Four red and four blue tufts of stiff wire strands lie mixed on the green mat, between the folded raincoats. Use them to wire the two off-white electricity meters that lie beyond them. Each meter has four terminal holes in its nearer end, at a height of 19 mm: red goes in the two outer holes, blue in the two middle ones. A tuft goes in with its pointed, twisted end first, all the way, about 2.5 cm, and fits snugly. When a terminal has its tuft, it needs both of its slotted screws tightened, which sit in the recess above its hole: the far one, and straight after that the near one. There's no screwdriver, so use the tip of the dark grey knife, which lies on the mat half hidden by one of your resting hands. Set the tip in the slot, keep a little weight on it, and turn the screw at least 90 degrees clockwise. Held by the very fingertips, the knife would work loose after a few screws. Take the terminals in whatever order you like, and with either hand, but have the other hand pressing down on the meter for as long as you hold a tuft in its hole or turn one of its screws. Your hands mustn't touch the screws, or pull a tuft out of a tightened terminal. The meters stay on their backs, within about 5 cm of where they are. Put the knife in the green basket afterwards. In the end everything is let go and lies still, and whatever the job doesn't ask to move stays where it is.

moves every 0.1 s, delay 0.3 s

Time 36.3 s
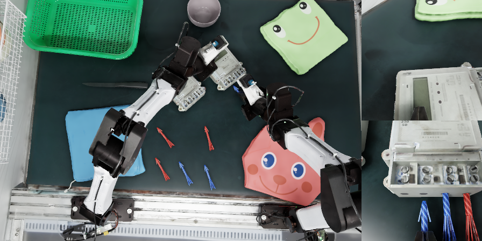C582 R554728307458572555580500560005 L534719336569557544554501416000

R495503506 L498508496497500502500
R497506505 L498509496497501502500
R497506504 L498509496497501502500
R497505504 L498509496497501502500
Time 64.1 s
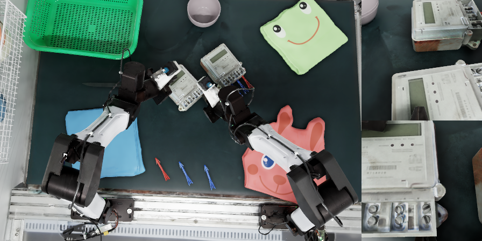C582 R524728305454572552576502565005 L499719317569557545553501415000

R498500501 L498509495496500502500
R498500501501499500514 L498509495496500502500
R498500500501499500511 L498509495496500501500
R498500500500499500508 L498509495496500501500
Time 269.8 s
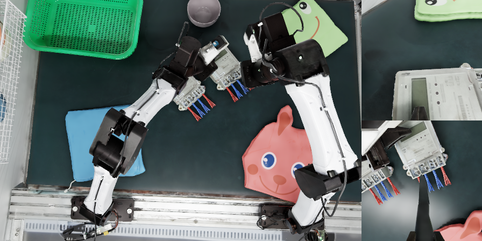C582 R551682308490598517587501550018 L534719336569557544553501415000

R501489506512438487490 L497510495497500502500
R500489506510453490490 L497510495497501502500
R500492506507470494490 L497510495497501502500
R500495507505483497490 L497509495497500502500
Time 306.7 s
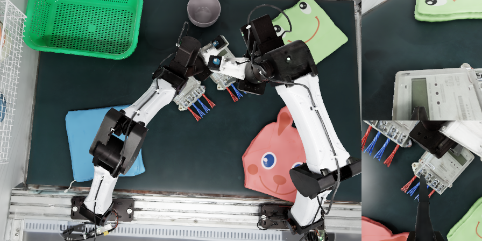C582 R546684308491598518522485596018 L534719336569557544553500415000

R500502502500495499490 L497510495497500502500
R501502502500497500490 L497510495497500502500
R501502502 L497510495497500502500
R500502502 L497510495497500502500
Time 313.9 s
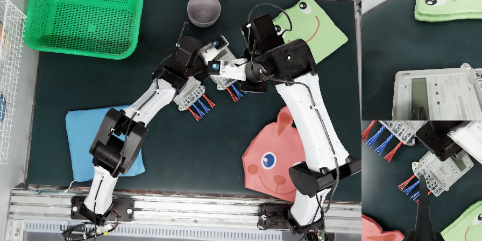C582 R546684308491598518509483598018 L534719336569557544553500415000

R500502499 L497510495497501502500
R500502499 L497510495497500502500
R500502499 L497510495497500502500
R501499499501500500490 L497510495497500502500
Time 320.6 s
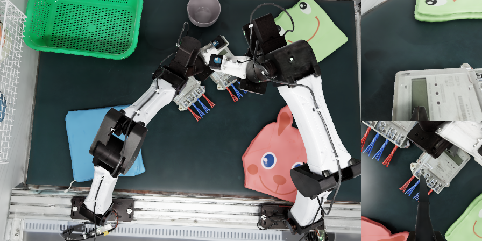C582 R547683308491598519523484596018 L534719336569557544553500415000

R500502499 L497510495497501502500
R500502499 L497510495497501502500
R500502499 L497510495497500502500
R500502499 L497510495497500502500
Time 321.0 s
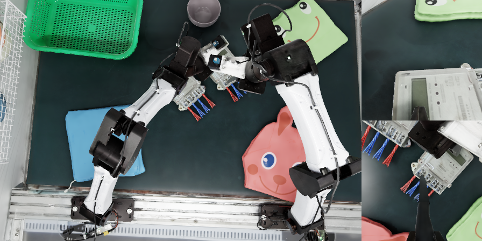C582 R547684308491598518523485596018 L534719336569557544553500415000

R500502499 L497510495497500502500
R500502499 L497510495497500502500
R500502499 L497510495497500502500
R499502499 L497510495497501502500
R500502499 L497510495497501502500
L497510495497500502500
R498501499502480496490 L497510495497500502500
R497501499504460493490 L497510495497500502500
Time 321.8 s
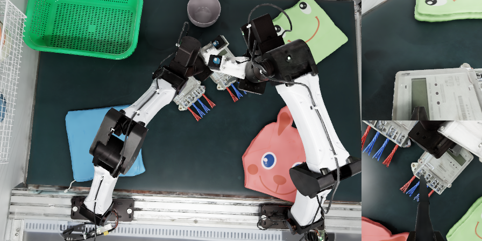C582 R547684308491598518523484596018 L534719336569557544553500415000

R496501498505447490490 L497510495497500502500
R496500498506442489490 L497510495497500502500
R497500498502473495490 L497510495497501502500
R498501499499504501490 L497510495497501502500
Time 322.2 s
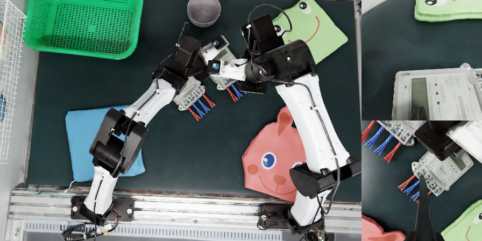C582 R546684308491598518498481598018 L534719336569557544553500415000

R499501499496525505490 L497510495497500502500
R500501499495535507490 L497510495497500502500
R499501499496527506490 L497510495497500502500
R499501499497518504490 L497510495497500502500
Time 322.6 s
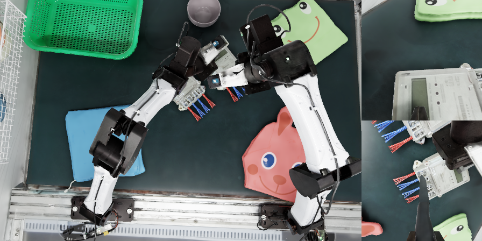C582 R546684308491598519484480597018 L534719336569557544553500415000

R499501499498509502490 L497510495497500502500
R499501499499505502490 L497510495497501502500
L497510495497501502500
L497510495497500502500
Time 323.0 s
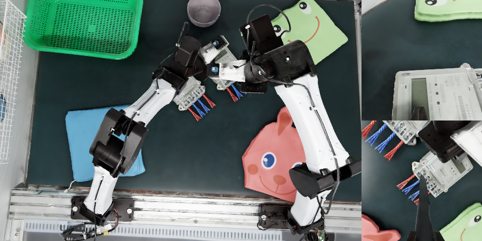C582 R546684308491598519506482598018 L534719336569557544553500415000

L497510495497500502500
L497510495497500502500
L497510495497500502500
L497510495497501502500
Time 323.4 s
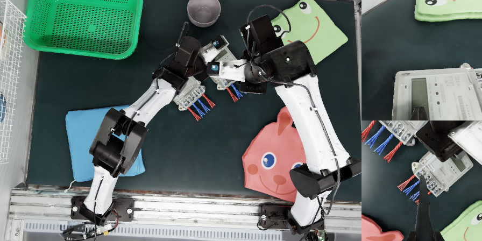C582 R546684308491598519509482598018 L534719336569557544553500415000

L497510495497501502500
L497510495497500502500
L497510495497500502500
R498501499500487498490 L497510495497500502500
R498501499501476496490 L497510495497500502500
R497501498503461493490 L497510495497501502500
R497501498504452491490 L497510495497501502500
R498501498501477496490 L497510495497500502500
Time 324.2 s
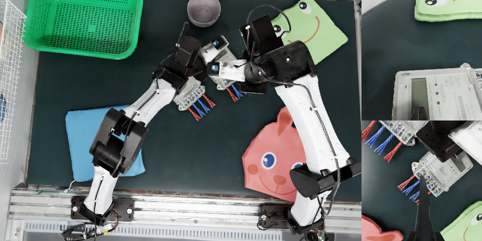C582 R546684308491598519498481598018 L534719336569557544553500415000

R499501498498506501490 L497510495497500502500
R499501499496525505490 L497510495497500502500
R500501499495535507490 L497510495497500502500
R500501499496527505490 L497510495497500502500
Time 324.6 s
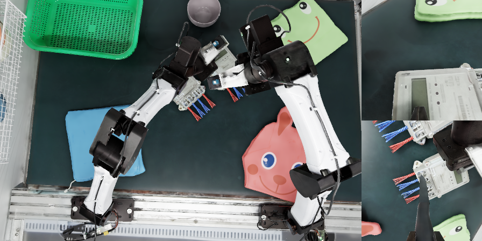C582 R546684308491598519481480596018 L534719336569557544553500415000

R499501498497517503490 L497510495497500502500
R499501498498508502490 L497510495497501502500
R499501498498504501490 L497510495497501502500
R499501498 L497510495497500502500
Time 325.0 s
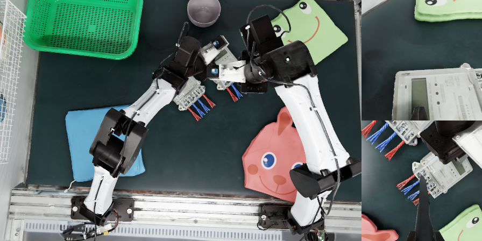C582 R546684308491598519505482598018 L534719336569557544553500415000

R499501498 L497510495497500502500
R499501498 L497510495497500502500
L497510495497500502500
L497510495497500502500
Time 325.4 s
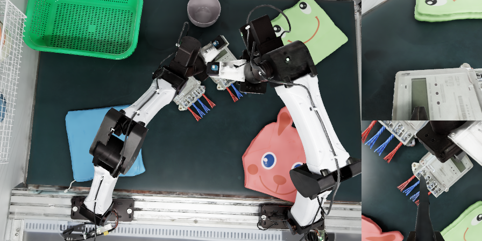C582 R546684308491598519509482598018 L534719336569557544553500415000

L497510495497501502500
L497510495497501502500
R499501498 L497510495497500502500
L497510495497500502500
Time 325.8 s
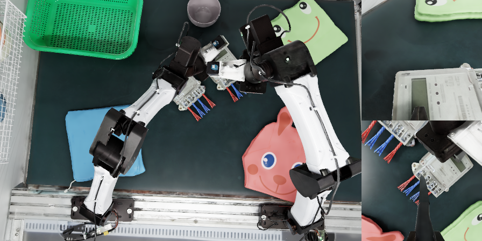C582 R546684308491598519509482598018 L534719336569557544553500415000

R500501497 L497510495497500502500
R500500497 L497510495497500502500
R500500496 L497510495497500502500
R500500496 L497510495497500502500
R500500496 L497510495497501502500
R500500496 L497510495497501502500
R500500496 L497510495497500502500
R500500496 L497510495497500502500
R500500496 L497510495497500502500
R500500496 L497510495497500502500
R500500496 L497510495497501502500
R500500496 L497510495497501502500
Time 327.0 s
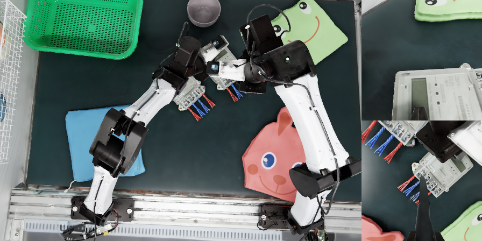C582 R546684308491598519509482598018 L534719336569557544553500415000

R500500497 L497510495497500502500
R500500497 L497510495497500502500
R500500497 L497510495497500502500
R500500497 L497510495497500502500
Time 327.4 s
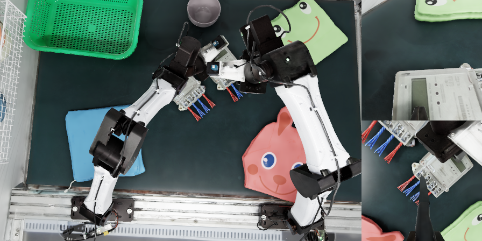C582 R546684308491598519509482598018 L534719336569557544553500415000

R500500497 L497510495497500502500
R500500497 L497510495497501502500
R500500497 L497510495497501502500
R500501498500490498490 L497510495497500502500
R500502499501480496490 L497510495497500502500
R500502499502470494490 L497510495497500502500
R500502500503464493490 L497510495497500502500
R500501503502482496490 L497510495497501502500
R502495516506503500490 L497510495497501502500
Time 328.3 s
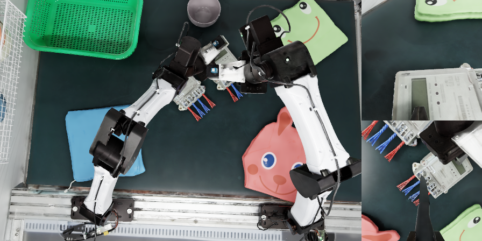C582 R546684308491598518495482598018 L534719336569557544553500415000

R505490525510522503490 L497510495497500502500
R506486530511534504490 L497510495497500502500
R506485531513529503490 L497510495497500502500
R507484531514521502490 L497510495497500502500
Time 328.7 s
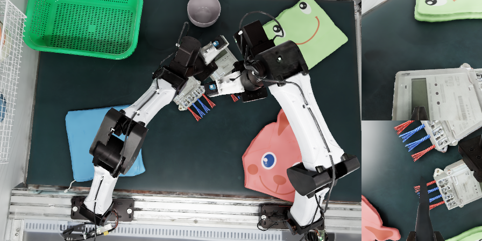C582 R544688300491599504487495599018 L534719336569557544553500415000

R507484532515513501490 L497510495497500502500
R507484532516508501490 L497510495497501502500
R507484532516506500490 L497510495497501502500
R506484532516505500490 L497510495497500502500
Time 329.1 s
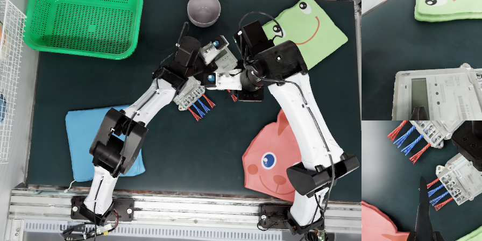C582 R544688300491599503503497600018 L534719336569557544553500415000

R505484530516504500490 L497510495497500502500
R505487527514503500490 L497510495497500502500
R504491520510502500490 L497510495497500502500
R501492513508501500490 L497510495497501502500
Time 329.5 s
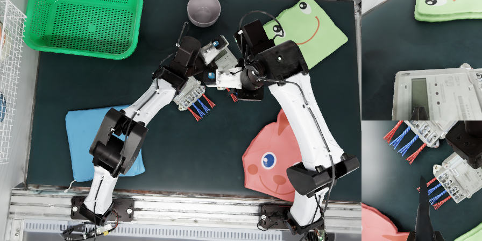C582 R545687304491599509507491599018 L534719336569557544553500415000

R499493508505500501490 L497510495497501502500
R498495503503500501490 L497510495497500502500
R497496502 L497510495497500502500
R498496501 L497510495497500502500
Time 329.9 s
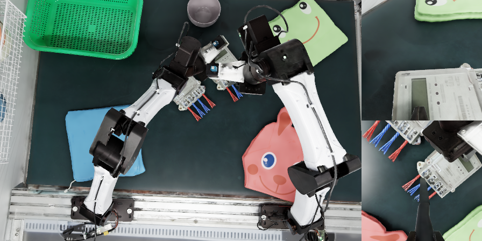C582 R546686307492599515508486599018 L534719336569557544553500415000

R498496502 L497510495497500502500
R498496502 L497510495497500502500
R497497501 L497510495497501502500
R498499501 L497510495497501502500
R498499502 L497510495497500502500
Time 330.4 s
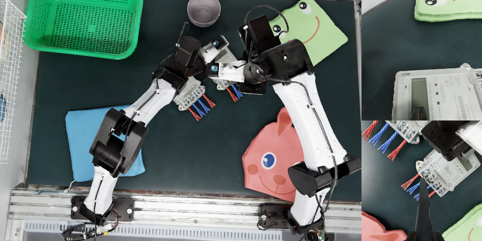C582 R546685307492599515509485599018 L534719336569557544553500415000

R498500502 L497510495497500502500
R499503498 L497510495497500502500
R500503496 L497510495497500502500
R502504493496500499490 L497510495497500502500
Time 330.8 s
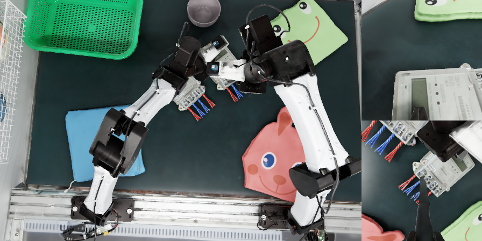C582 R546684309491598520509481598018 L534719336569557544553500415000

R502504492495500499490 L497510495497501502500
R502504493496500499490 L497510495497501502500
R502504495497500499490 L497510495497500502500
R501503497 L497510495497500502500
R501503498 L497510495497500502500
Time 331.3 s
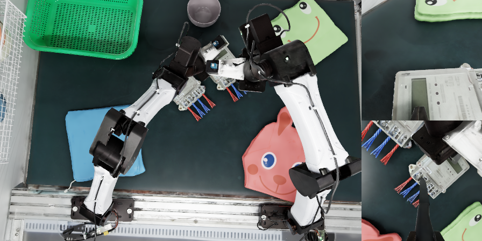C582 R545684309490598519509482598018 L534719336569557544553500415000

R501503498 L497510495497500502500
R502504500496517503490 L497510495497501502500
R503505501494534506490 L497510495497501502500
R503505501492554510490 L497510495497500502500
R503505501491568513490 L497510495497500502500
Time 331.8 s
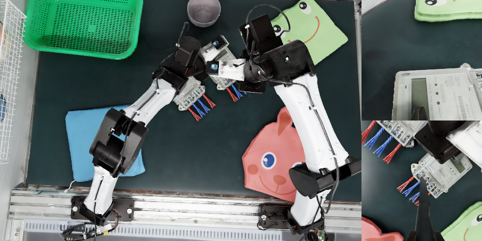C582 R546684309491598519512482598018 L534719336569557544553500415000

R503505500489577515490 L497510495497500502500
R503505499489582515490 L497510495497501502500
R502505498489577514490 L497510495497501502500
R502505498490571513490 L497510495497500502500
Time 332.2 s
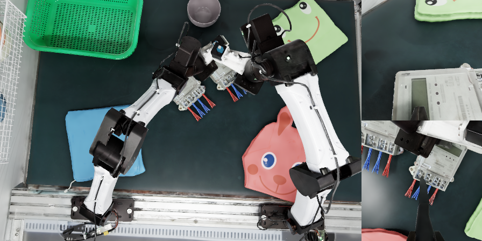C582 R547684309491598518571494570018 L534719336569557544553500415000

R501505499493549509490 L497510495497500502500
R499505501496530506490 L497510495497500502500
R499504503498515502490 L497510495497500502500
R500503504500507501490 L497510495497500502500
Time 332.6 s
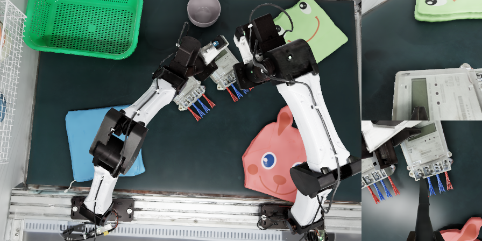C582 R548684307491598515598507519018 L534719336569557544553500415000

R500502505501504500490 L497510495497501502500
R500502506 L497510495497501502500
R500502505 L497510495497500502500
R500502505 L497510495497500502500
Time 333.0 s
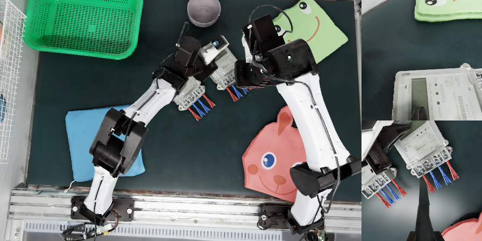C582 R548685307490599513599509506018 L534719336569557544553500415000

R500502505 L497510495497500502500
R500502504 L497510495497500502500
R500502504 L497510495497500502500
R500502503 L497510495497501502500
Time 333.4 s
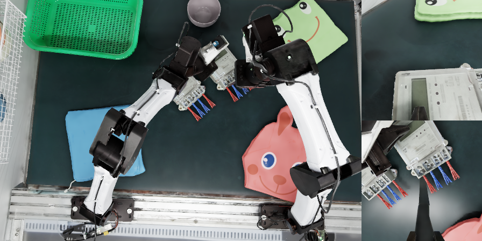C582 R548685307490599514599510505018 L534719336569557544553500415000

R501502502 L497510495497501502500
R501501501 L497510495497500502500
L497510495497500502500
L497510495497500502500
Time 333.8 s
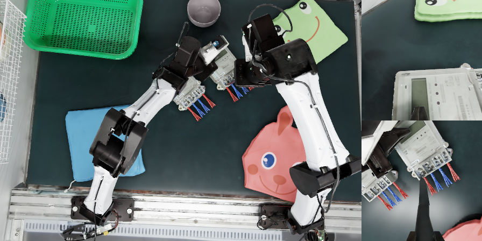C582 R547685308490598514599510505018 L534719336569557544553500415000

L497510495497500502500
L497510495497500502500
L497510495497501502500
L497510495497501502500
L497510495497500502500
L497510495497500502500
R503485495504499501490 L497510495497500502500
R505468490508499503490 L497510495497500502500
R505468490507500503490 L497510495497500502500
R504469490507500503490 L497510495497500502500
R501475493506491501490 L497510495497501502500
R500481494506482499490 L497510495497501502500
R497483494508461494490 L497510495497500502500
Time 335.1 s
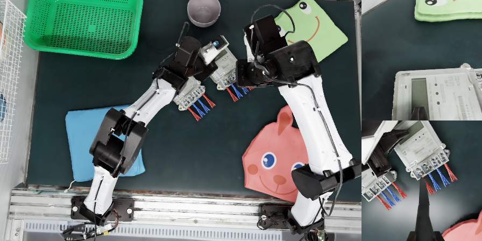C582 R549682307490598518599509506018 L534719336569557544553500415000

R495483494510443490490 L497510495497500502500
R494483494511429487490 L497510495497500502500
R493484494512421485490 L497510495497501502500
R492484494512416484490 L497510495497501502500
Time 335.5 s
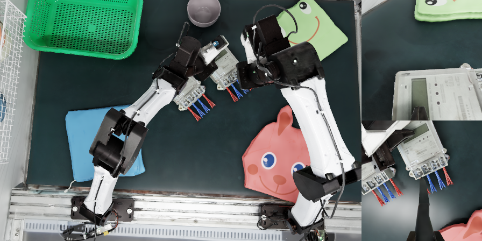C582 R549681307491598519595502532018 L534719336569557544553500415000

R491487492512414483490 L497510495497500502500
R490488491512412483490 L497510495497500502500
R490490490511412483490 L497510495497500502500
R492490489510413483490 L497510495497500502500
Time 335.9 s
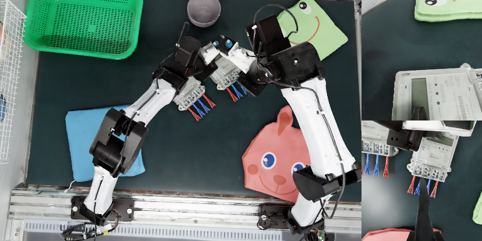C582 R548680308492597521545485588018 L534719336569557544553500415000

R493491488509415483490 L497510495497500502500
R494491488507430487490 L497510495497500502500
R494491487505445490490 L497510495497501502500
R494495489502465495490 L497510495497501502500
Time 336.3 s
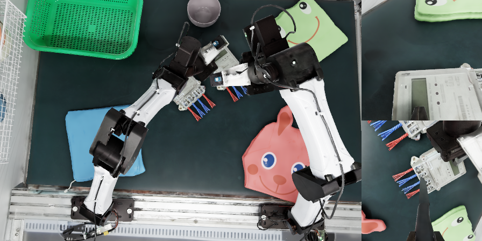C582 R547680308492597523464476590018 L534719336569557544553500415000

R493499491500479498490 L497510495497500502500
R493502492498488500490 L497510495497500502500
R493505493497493501490 L497510495497500502500
R493507493496495501490 L497510495497500502500
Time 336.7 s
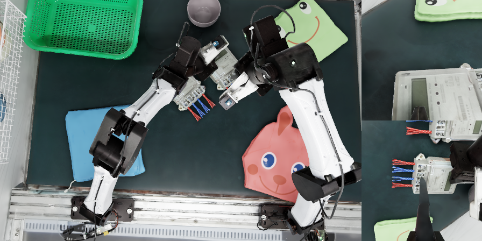C582 R547680308492597523428478566018 L534719336569557544553500415000

R493507493496497501490 L497510495497501502500
R493505492496497502490 L497510495497501502500
R494502491496498502490 L497510495497500502500
R494500490497498502490 L497510495497500502500
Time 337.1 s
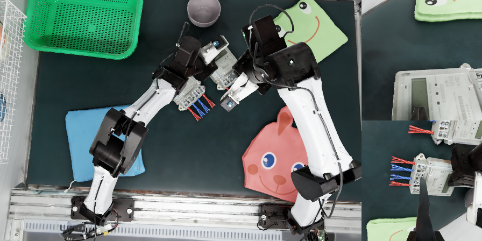C582 R547682308492597522425479563018 L534719336569557544553500415000

R494500490497498502490 L497510495497500502500
R494499490497498503490 L497510495497501502500
R494499490497498503490 L497510495497501502500
R495498490497498502490 L497510495497500502500
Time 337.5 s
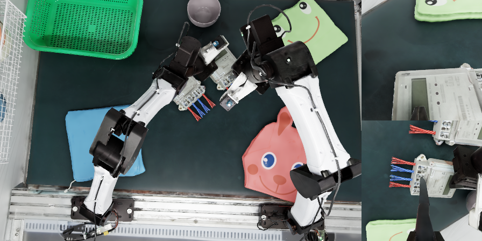C582 R546683309492597522425480563018 L534719336569557544553500415000

R496497492498499502490 L497510495497500502500
R497496493 L497510495497500502500
R499496495 L497510495497500502500
R501496497 L497510495497500502500
R501495498 L497510495497501502500
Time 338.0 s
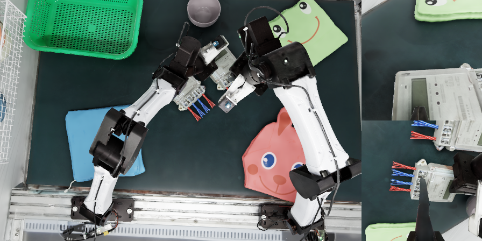C582 R545684307491598519424480562018 L534719336569557544553500415000

R501495498 L497510495497501502500
R501495499 L497510495497500502500
R501496499 L497510495497500502500
R501496500 L497510495497500502500
